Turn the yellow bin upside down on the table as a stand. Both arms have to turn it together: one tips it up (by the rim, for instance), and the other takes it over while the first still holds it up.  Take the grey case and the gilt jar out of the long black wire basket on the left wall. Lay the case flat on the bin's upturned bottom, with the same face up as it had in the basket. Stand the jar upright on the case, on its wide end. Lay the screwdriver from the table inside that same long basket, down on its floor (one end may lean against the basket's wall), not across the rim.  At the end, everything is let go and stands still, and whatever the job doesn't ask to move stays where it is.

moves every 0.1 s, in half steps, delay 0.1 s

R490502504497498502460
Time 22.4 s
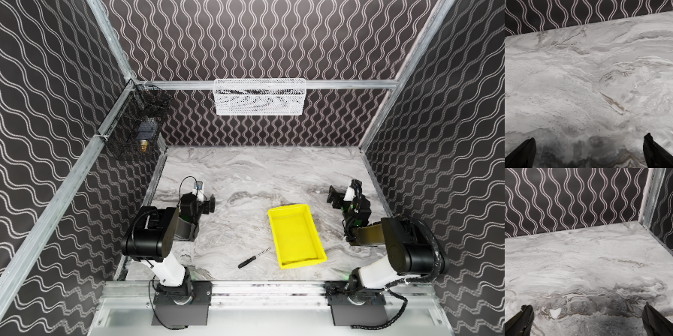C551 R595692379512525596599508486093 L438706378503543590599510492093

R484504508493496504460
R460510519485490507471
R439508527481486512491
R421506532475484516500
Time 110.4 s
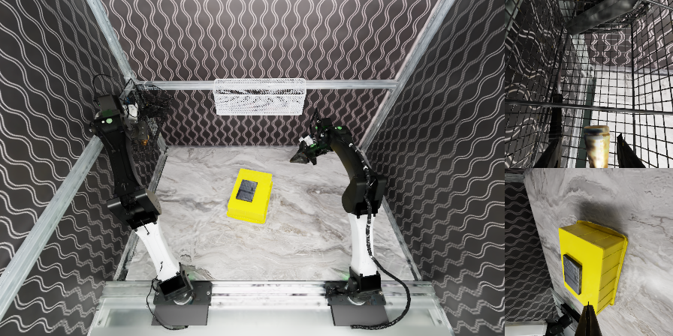C551 R538678403429570510569572487000 L384639411483568571598510514048

L499512506
L499520503494500499500
L500518504494500499500
L500522504494500499500
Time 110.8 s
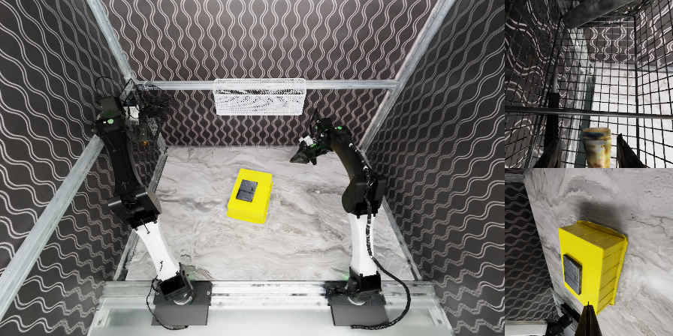C551 R538678403429570510569572487000 L383642412483570570599510514048

L499530503492500498500
L500526500492500498500
L500526500492500498500
L502528499491500496500
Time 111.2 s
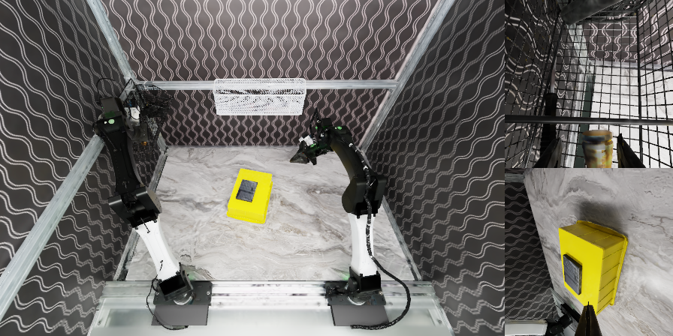C551 R538678403429570510569572487000 L383644413484571568599509514048

L502520499492500498500
L501516497494500499500
L501516497493500500500
L502516496493500500500
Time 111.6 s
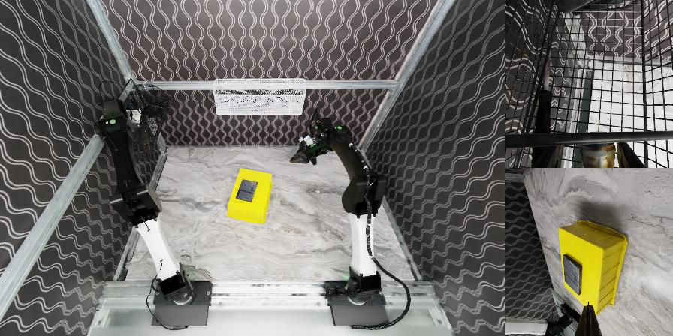C551 R538678403429570510569572487000 L383647413485574566599508513048

L502512496
L502512496494500499500
L501512497
L501504497
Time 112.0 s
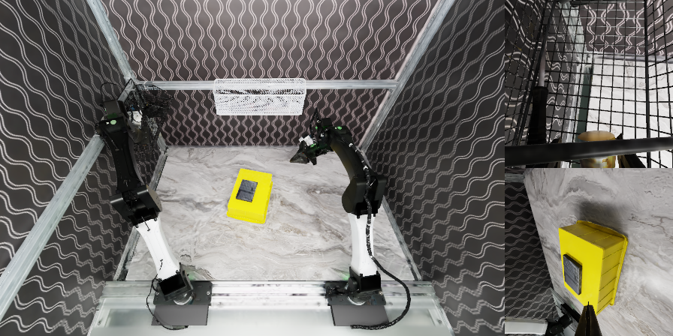C551 R538678403429570510569572487000 L383649412486575564599507513048

L502504499
L502504499
hold
hold
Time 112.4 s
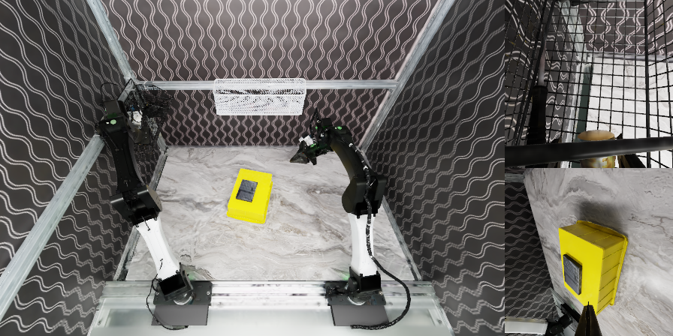C551 R538678403429570510569572487000 L383649412486576564599507513048

hold
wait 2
L500502500498500501495
L500502500498500501495
L500502500498502501490
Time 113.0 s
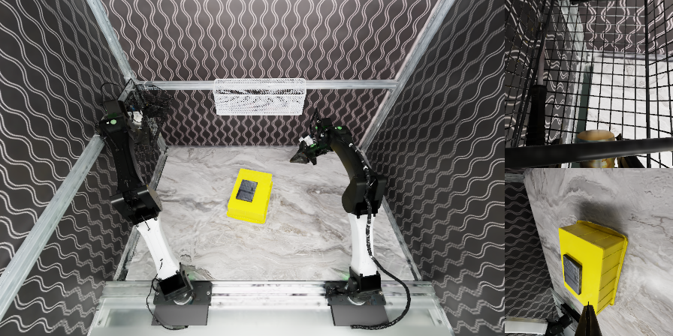C551 R538678403429570510569572487000 L383649412486576563599508513045

L501502497500502500490
L499502498500500500490
L499502498500500500490
L500502496498500501490
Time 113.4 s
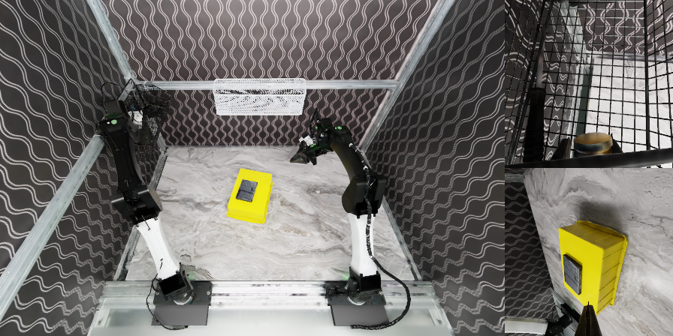C551 R538678403429570510569572487000 L383650413486576564599507513031

L500500496498500501490
L500500496498500501490
L500500496498500501495
L500500496498500501495
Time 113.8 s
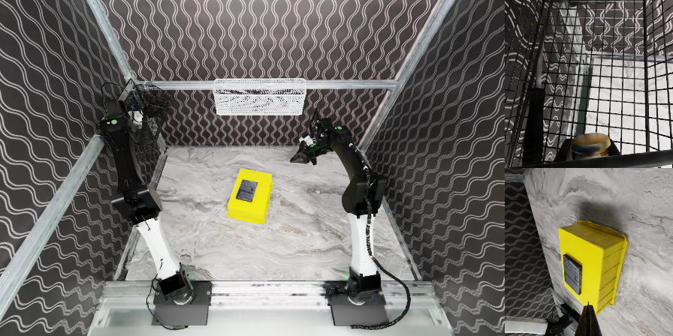C551 R538678403429570510569572487000 L384650413486576564599507513028

L500496496500500500495
L500492496501500502505
L500482496506500501500
L501470494508500502500
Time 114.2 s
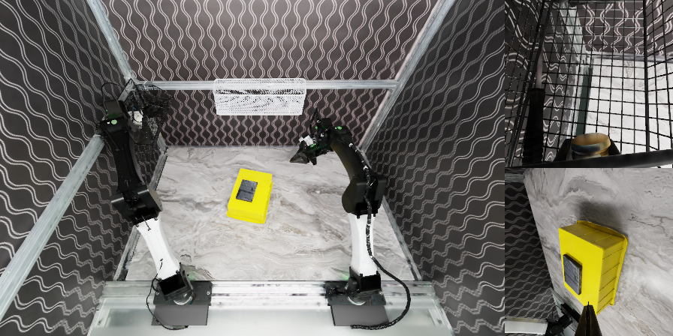C551 R538678403429570510569572487000 L384650413486575564599508513028

L504452495512502504500
L507438500518504505500
L513418499523508509500
L519400497527510513500
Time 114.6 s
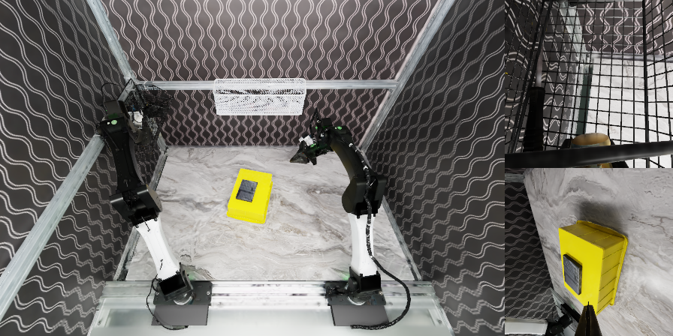C551 R538678403429570510569572487000 L384649413486575564599508513028

L526382488530512514500
L533374484532512513500
L537376472531510508500
L541386460527506504500
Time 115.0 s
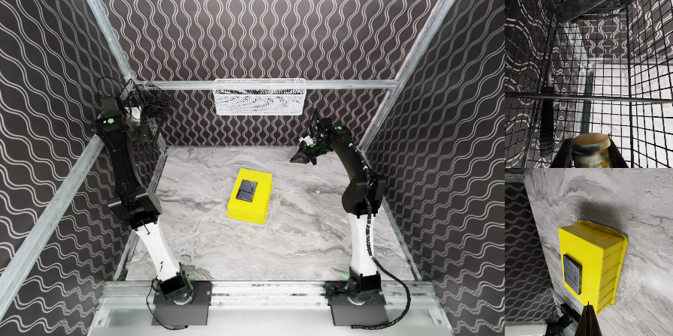C551 R538678403429570510569572487000 L386640409484571569599512510028

L541398445523502499500
L540402437522498498500
L533422448518496495500
L531426447519492493500
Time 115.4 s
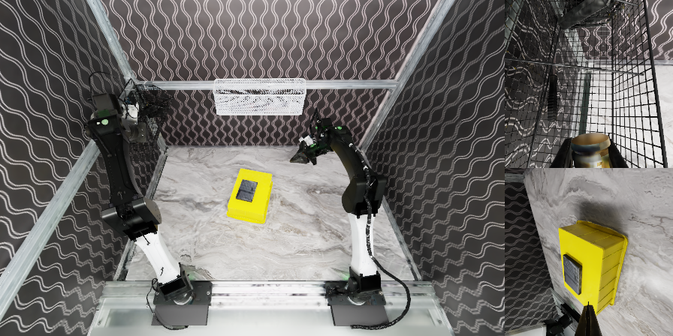C551 R538678403429570510569572487000 L391631399484568571599512510028

L531436440517490489500
L529446437511488488500
L539444435511490484500
L548450429509492480500
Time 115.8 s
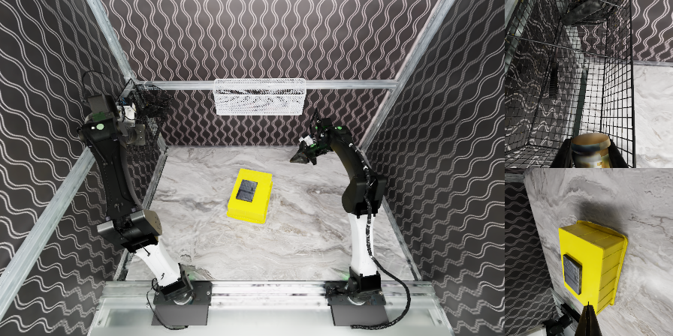C551 R538678403429570510569572487000 L395625390484567572599508515028

L545462443506494480500
L564472455502502473500
L581480467500508467500
L578482477501510468500
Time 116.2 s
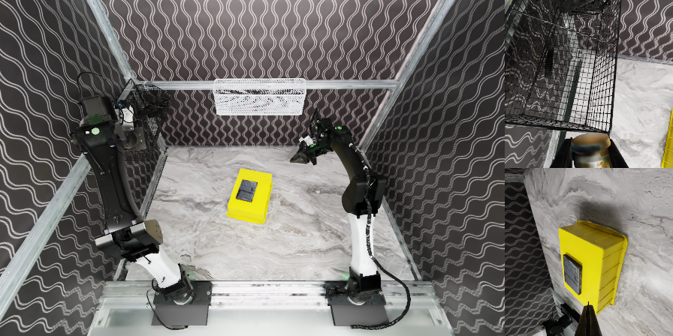C551 R538678403429570510569572487000 L401623381488570570598500518028

L586480479502514466500
L591474475502514463500
L586470479505514466500
L591474483501512461500
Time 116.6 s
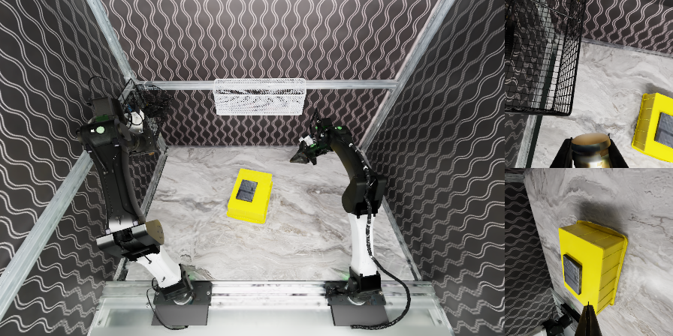C551 R538678403429570510569572487000 L412626378503576565598486513028

L596480487497510457500
L596488498493506452500
L592504510486500448500
L582520524478494447500
